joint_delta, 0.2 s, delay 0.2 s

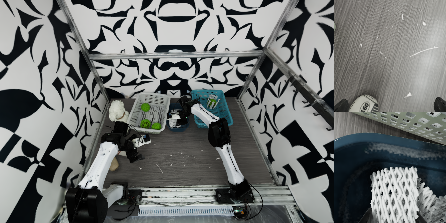R joints 26 146 132 -62 -22 -70, 468 -7 39, 4 44 -90, 99 13 11, 43. L joints -3 66 53 -62 27 64, 209 213 144, 17 -47 -87, -94 -33 0, 91. Camera -127 63 907, 63 0 -78, -1 -100 0

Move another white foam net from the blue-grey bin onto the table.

R496480524457498496499 L500500500500500500501
